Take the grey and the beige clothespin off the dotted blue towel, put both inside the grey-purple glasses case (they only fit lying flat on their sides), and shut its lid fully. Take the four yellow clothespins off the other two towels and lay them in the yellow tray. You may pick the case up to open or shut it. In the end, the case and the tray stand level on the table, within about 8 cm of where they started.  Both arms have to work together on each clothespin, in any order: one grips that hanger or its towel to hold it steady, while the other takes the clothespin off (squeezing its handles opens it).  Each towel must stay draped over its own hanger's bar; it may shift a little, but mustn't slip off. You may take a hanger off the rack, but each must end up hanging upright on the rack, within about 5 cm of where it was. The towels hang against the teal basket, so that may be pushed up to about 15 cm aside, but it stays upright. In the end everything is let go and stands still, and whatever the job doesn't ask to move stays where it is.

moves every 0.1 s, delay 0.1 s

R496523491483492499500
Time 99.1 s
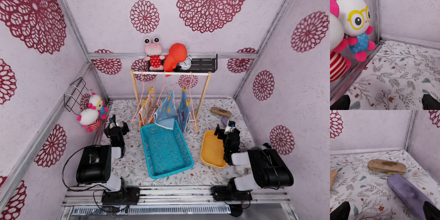C550 R599692376524520595597497476093 L415693380462526589592499540093

R493546482466485498500
R501535478460481497500
R507517480461479498500
R515502482461479498500
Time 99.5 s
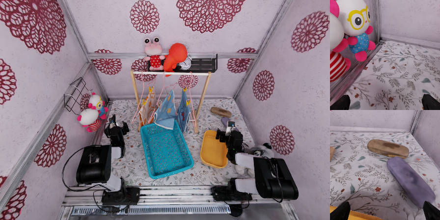C550 R602699372517542589598490485093 L415693380462526589592499540093

R517500481459478498500
R517508481455477499500
R516514480453477500500
R516520485453477501500
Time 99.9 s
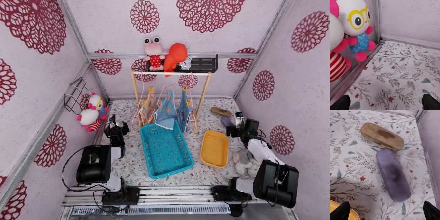C550 R615692374508572569598483506093 L415693380462526589592499540093

R516519489455478502500
R515515497461480502500
R514512501467482501500
R510509500475487501500
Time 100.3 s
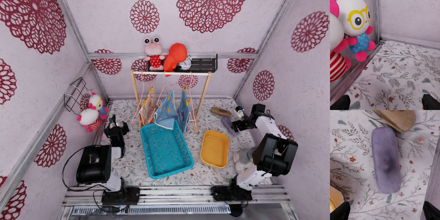C550 R623696379500591542596488526093 L415693380462526589592499540093

R508506499481490500500
R503504493487494501500
R501502491491496501500
R498501489494498501500
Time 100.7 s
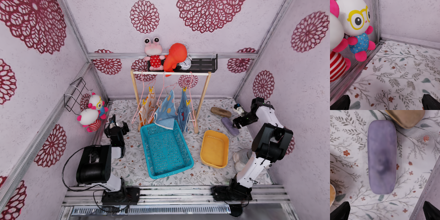C550 R626698382498596528593492536093 L415693380462526589592499540093

R499500491495499501500
R499500494497499501500
R500500495497499501500
R500500496
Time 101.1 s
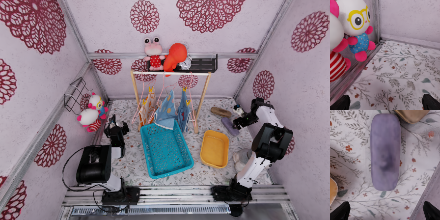C550 R626698380497597525593493537093 L415693380462526589592499540093

R500500498
hold
hold
hold
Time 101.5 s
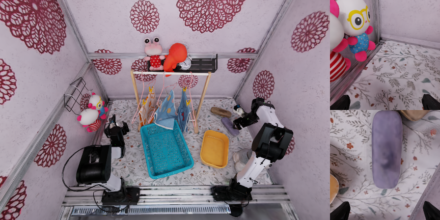C550 R626698379497597523593495537093 L415693380462526589592499540093

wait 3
R502509501495502497500
R503518502490504495500
R500530509487504494500
R495538515486503494500
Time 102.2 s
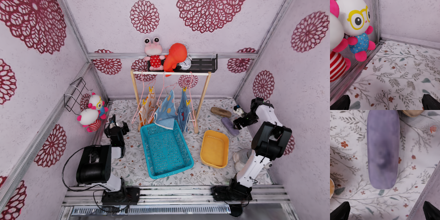C550 R627701381499598519593494537093 L415693380462526589592499540093

R493536514489503495500
R496531511492503496500
R499523504496503497494
R501518505499503497494
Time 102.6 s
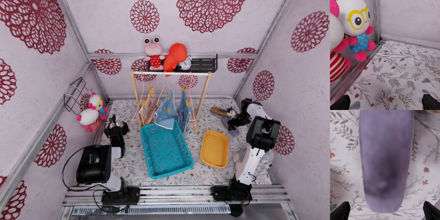C550 R625713385503600506593495538092 L415693380462526589592499540093

R500517502499502498495
R498520498
R496519495497502500500
R496514495497502500500
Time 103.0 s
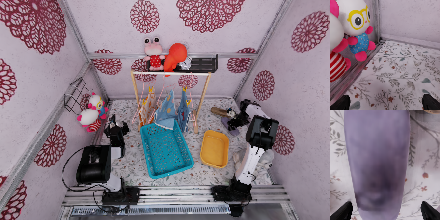C550 R627717386505600507593493537087 L415693380462526589592499540093

R496510496
R496507496
R496506497
R495506496
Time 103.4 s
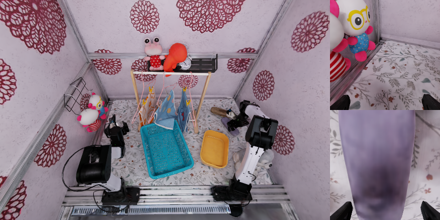C550 R627718386505600506593493536087 L415693380462526589592499540093

R496506496
R497505496
R499502498
hold
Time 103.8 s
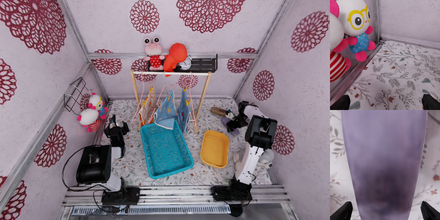C550 R625720385505600504593494535087 L415693380462526589592499540093

hold
hold
R500500500500499500495
R500500500500499500495
R500500500500499500493
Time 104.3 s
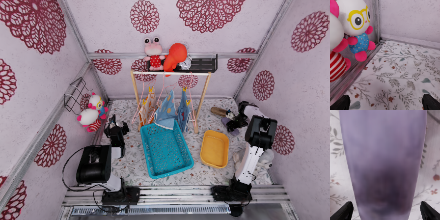C550 R625720385505600504593494535084 L415693380462526589592499540093

R500500500500499500493
R500500500500500500493
R500500500500500500493
R500500500500500500493
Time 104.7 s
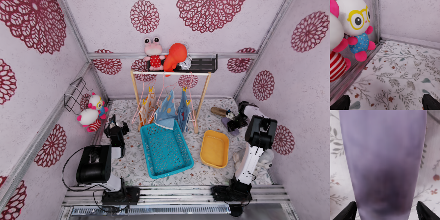C550 R625720385505600504593494535075 L415693380462526589592499540093

R500500500500500500493
R500500500500500500493
R500500500500500500493
R500500500500500500493
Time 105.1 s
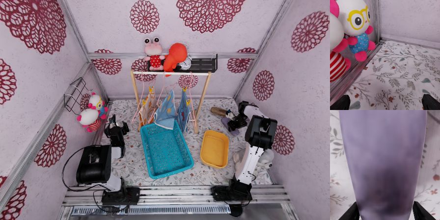C550 R625720385505600504593494535065 L415693380462526589592499540093

R500500500500500500493
R500500500500500500493
R500500500500500500495
R500500500500500500495
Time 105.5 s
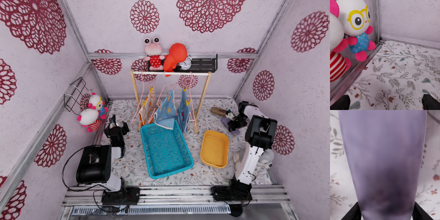C550 R625720385505600504593494535062 L415693380462526589592499540093

R497488492497499502506 L511507491494509499500
R494476485494499503500 L522514482487518497500
R492456488498497504500 L529504466487526496500
R492437496504495505500 L532492456489530495500
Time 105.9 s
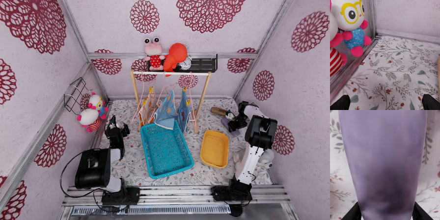C550 R625719383504600500593496535062 L418694377470531590595499532093

R485427500513492507500 L534475448494533496500
R478422500519489510500 L537468446497536496500
R464429485521485514500 L540466446498537496500
R454443472520482518500 L544466448498538496500
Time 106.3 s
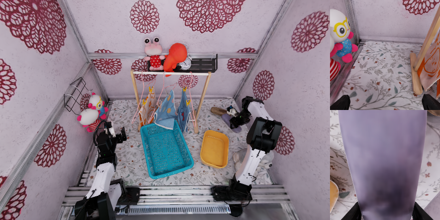C550 R621703382499600508591498542062 L423679362495527596600496507093

R446455463519479521500 L547462455500539496500
R445457465521478522500 L549457459502539497500
R445456468523478523500 L552460464503539496500
R445454468525479524500 L555461466504538496500
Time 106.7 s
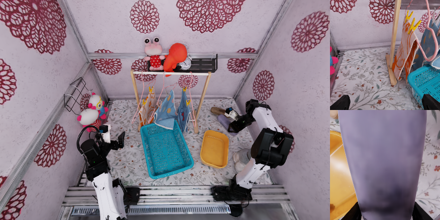C550 R606692368478596518581508558062 L432664349524522594597496476093

R444453469526479524500 L557461469506538495500
R443453467526479524500 L557460471507538495500
R443453468526479525500 L555459475507537495500
R443453468525480526500 L553457478507536496500
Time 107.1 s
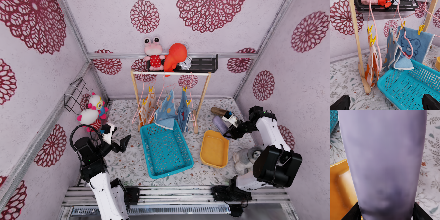C550 R589681355453583531565509575062 L449651341559515579580495441093

R441453470523481527500 L553456481508534496500
R440453473522482527500 L553456482509533497500
R437451478521483528500 L557459483509532496500
R436449481520484529500 L558459485509531495500
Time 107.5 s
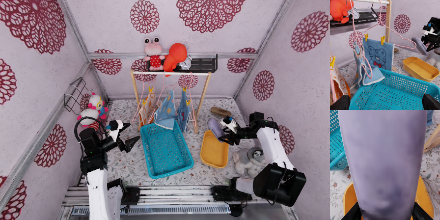C550 R576674347435568534552507585062 L464642336582509557557497418093

R434446487520485530500 L561463486507531494500
R433443491519486530500 L562465488506530493500
R431440490518485531500 L557470493504526494500
R430436489518484532500 L552473496504522494500
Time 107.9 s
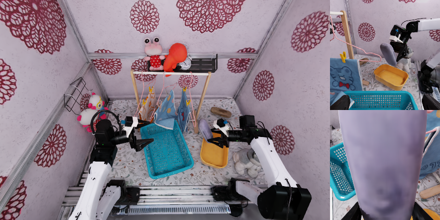C550 R555665341417546530536504593062 L486635331598503521521496402093

R431438484515482533500 L539476498504515495500
R433441479513481532500 L529479499503510496500
R440449479510481528500 L515480499505504497500
R445455478509482525500 L506482500505501498500
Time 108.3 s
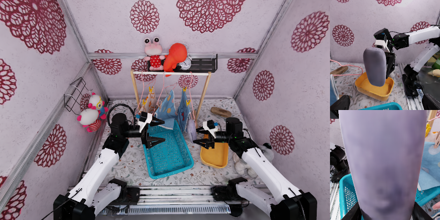C550 R531656335403519514515505599062 L499632330600500501501494400093

R459463484507486520500 L502486501504500498500
R472470490506491515500 L501489501
R487471496507497512500 L501490501
R495473499508500509500 L501491501
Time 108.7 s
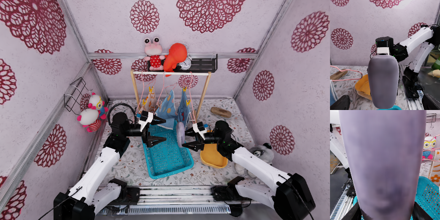C550 R519654330400508501501508600062 L500631330600499501501496400093

R500477499508500507500 L501492501
R501480499507500506500 L501495501
R501482499507500505500 L500498500
R501484499506501504500
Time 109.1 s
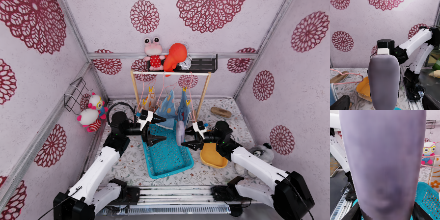C550 R518652331400504501501507600062 L500629330600498501500498400093

R501486498505501504500
R501488498504500503500
R501490498504500502500
R501494499
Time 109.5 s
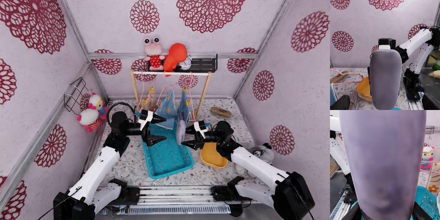C550 R518649330400501501501503600062 L500629330600498501501498400093

R501497500
R500498500
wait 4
L511499502502498499500
L522498505504496498500
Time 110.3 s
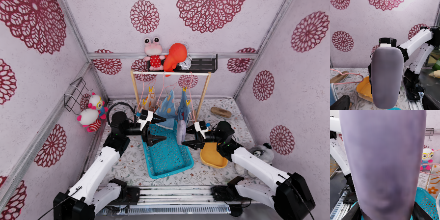C550 R519648330400501501501502600062 L500629330600498501501498400093

L530499504504497498495
L530500505504497498495
L525499506504497499500
L521497505505497499500
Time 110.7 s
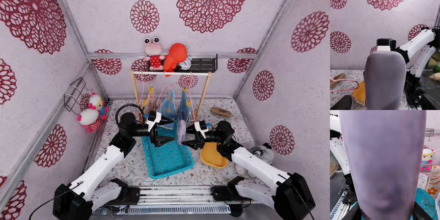C550 R518648330400501501501501600062 L509630329600497500500497400089

L518495504505498499500
L517497502504499499500
L511498502503499499500
L506499503503499499500
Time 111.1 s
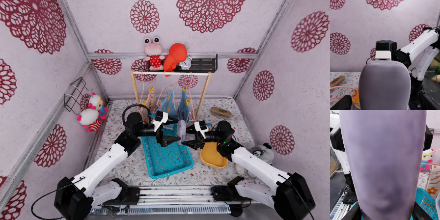C550 R518648330400501501501502600062 L515630329600497500500498400089

L502498503504499499500
L501498502504499499500
L501498502503500500500
L501498501503500500500
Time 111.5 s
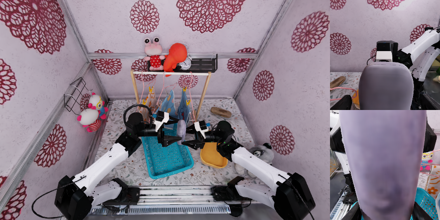C550 R518648330400501501501502600062 L516629329600497501501499400089

L501499501
hold
hold
hold
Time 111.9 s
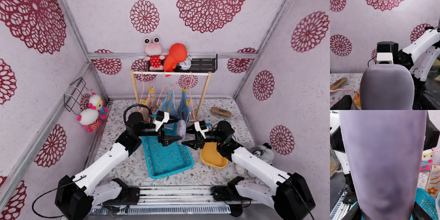C550 R518648330400501501501502600062 L516629330600497501501501400089

hold
hold
L500500500500500500495
L500500500500500500495
L500500500500500500491
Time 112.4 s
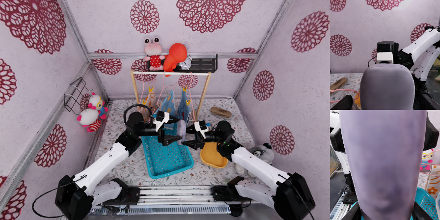C550 R518648330400501501501502600062 L516629330600497501501502400086

L500500500500500500491
L500500500500500500491
L500500500500500500491
L500500500500500500491
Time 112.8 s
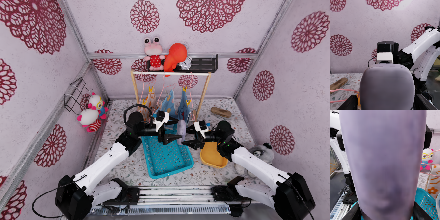C550 R518648330400501501501502600062 L516629330600497501501502400073

L500500500500500500491
L500500500500500500491
L500500500500500500491
L500500500500500500491
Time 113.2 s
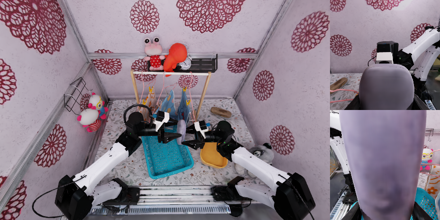C550 R518648330400501501501502600062 L516629330600497501501502400061

L500500500500500500495
L500500500500500500495
L500500500500500500495
L500500500500500500506
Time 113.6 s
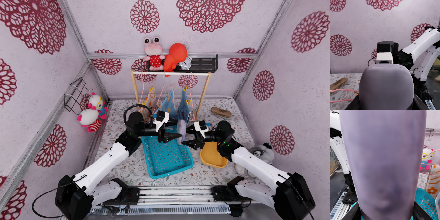C550 R518648330400501501501502600062 L516629330600497501501502400061

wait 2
R501501503499504500500 L500501503499496500500
R501502506499507500500 L499502507499493500500
R503503507498512499500 L497502508498488500500
R504504508498515499500 L496504509498485500500
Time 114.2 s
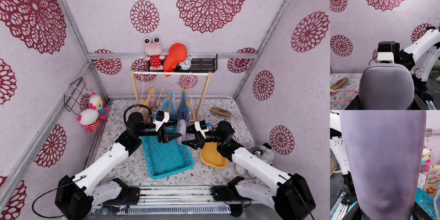C550 R519647331400501505505501600062 L516628331600496504504502400061

R505507507498518499500 L495506508497482500500
R505511507497519498500 L493510508496480501500
R506514507496521498500 L492513509495477501500
R507515508496522498500 L491514509495476501500
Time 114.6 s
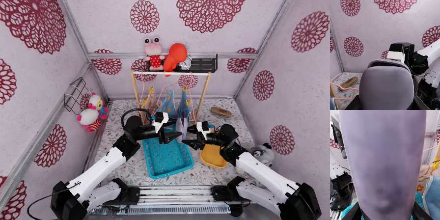C550 R520645331402500518518500598062 L515626330598494517517503402061

R508516507497523498500 L490514508496476502500
R508515508497523498500 L490514508496477502500
R507514506498522498500 L491514506496478502500
R507514505498520498500 L491514505496480501500
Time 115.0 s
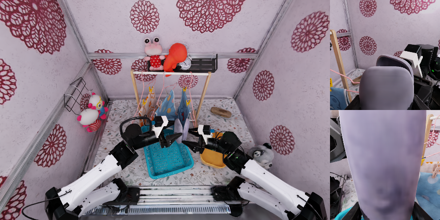C550 R522645330407499536536500593062 L514626329593493535536502407061

R505515504498517498500 L493514504497483501500
R504514503498514498500 L495514502497486502500
R502513502498510498500 L496514501497490502500
R501513500498506498500 L498513499497493502500
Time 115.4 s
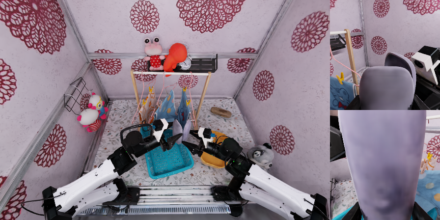C550 R523645329413499549549500587062 L513626328587492549549500413061

R500513500498504498500 L499514500497496502500
R499514501498502498500 L499514501498498502500
R499514500499501498500 L499514501498499503500
R499514500 L500514500498500503500
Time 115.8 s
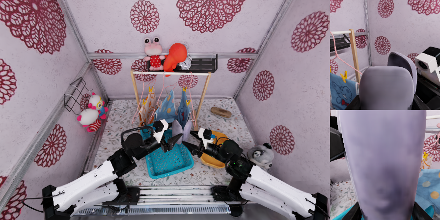C550 R523645329415499552552500585062 L512626328585492552552500415061

R499513500 L500514500498500503500
R499513500 L500514500498500503500
R499511500 L500511500
R499506500 L499506499
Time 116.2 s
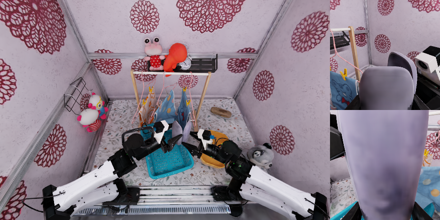C550 R523648329415501552552500585062 L512629328585495552552500415061

L499502499
hold
hold
hold
